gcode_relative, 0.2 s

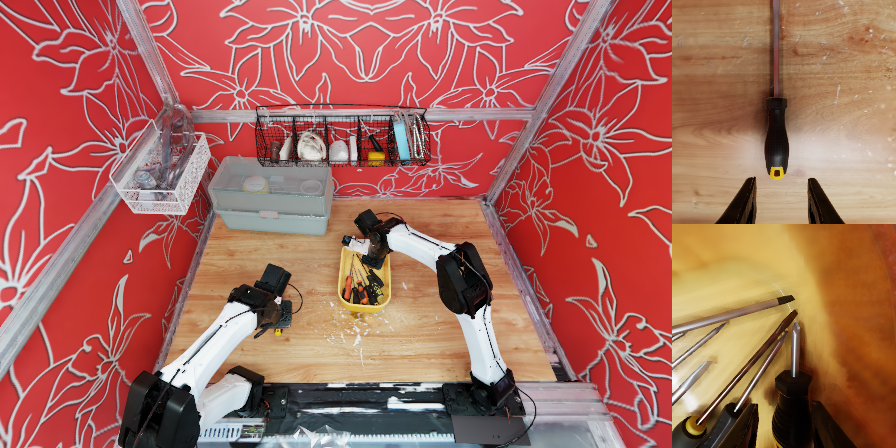R 424 -51 36, 29 3 -96, 88 -41 25, 34. L 197 245 79, 26 -1 -97, 0 -100 1, 35. Camera -142 77 892, 65 0 -76, -1 -100 0

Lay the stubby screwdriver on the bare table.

T1 G91 G1 X0.8 Y-0.1 Z-1.2
T2 G91 G1 X-1.4 Y-8.0 Z9.5 A-1.0 B1.6 C1.7 S34.1
